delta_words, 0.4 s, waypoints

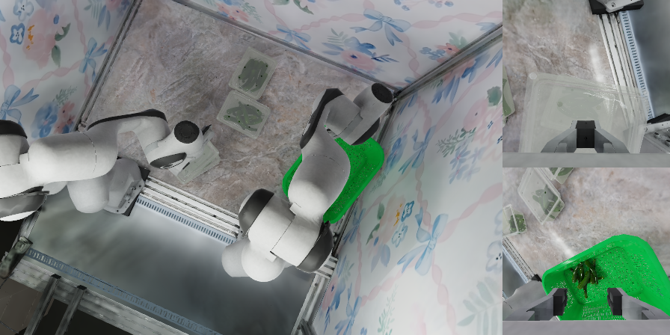R 285 1198 176, -23 93 -28, 87 32 37, 45. L -218 1255 117, -10 99 -14, -63 -17 -76, 0. Camera 1425, -1 100 6, 100 1 0

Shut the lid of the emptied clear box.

R right 123 down 22 away 37 tipaway 10 ccw 24 tipleft 1 close 1 L right 4 down 14 near 10 ccw 1
